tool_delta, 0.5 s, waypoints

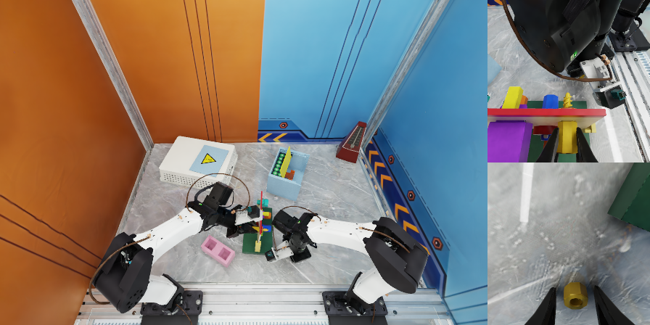R 186 884 285, 1 100 0, -31 0 95, 41. L 32 756 331, 81 59 -6, -7 0 -100, 18. Camera 900, 0 77 64, 100 0 0

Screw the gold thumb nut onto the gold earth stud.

R499499478500500500459 L500500500500500500482
